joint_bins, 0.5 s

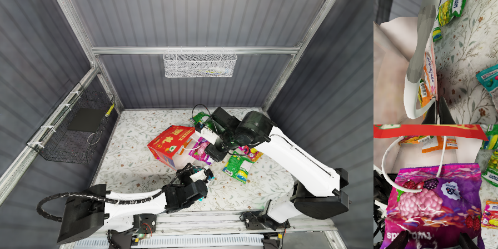R joints 51 94 112 -87 4 1, 221 -49 290, 26 23 -94, 75 -66 5, 51. L joints -75 79 36 0 -58 26, 219 46 145, 92 -15 -37, -40 -38 -84, 2. Camera -51 62 797, 63 -1 -78, -3 -100 0

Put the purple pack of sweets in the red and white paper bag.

128 128 119 138 128 128 126 128 127 128 128 128 128 0
